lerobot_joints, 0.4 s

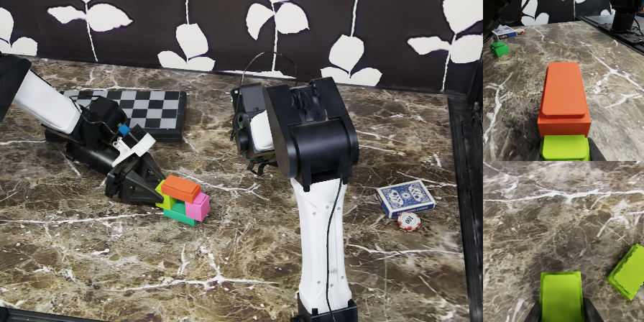R joints 26 109 60 0 29 28, 450 -188 49, 72 -20 -66, -25 -97 2, 31. L joints -21 125 69 -21 74 77, 303 19 44, -28 -93 -25, -96 29 1, 31. Camera -565 -276 937, 73 12 -67, 16 -99 0
{"right_j1.pos": 25.9, "right_j2.pos": 109.2, "right_j3.pos": 60.1, "right_j4.pos": 0.3, "right_j5.pos": 28.8, "right_j6.pos": 27.6, "right_grip.pos": 33, "left_j1.pos": -20.7, "left_j2.pos": 125.1, "left_j3.pos": 68.8, "left_j4.pos": -21.4, "left_j5.pos": 73.9, "left_j6.pos": 76.5, "left_grip.pos": 33}

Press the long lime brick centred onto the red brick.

{"right_j1.pos": 28.4, "right_j2.pos": 95.2, "right_j3.pos": 49.6, "right_j4.pos": 3.4, "right_j5.pos": 13.8, "right_j6.pos": 11.3, "right_grip.pos": 0, "left_j1.pos": -20.7, "left_j2.pos": 125.1, "left_j3.pos": 68.8, "left_j4.pos": -21.4, "left_j5.pos": 73.9, "left_j6.pos": 76.5, "left_grip.pos": 0}
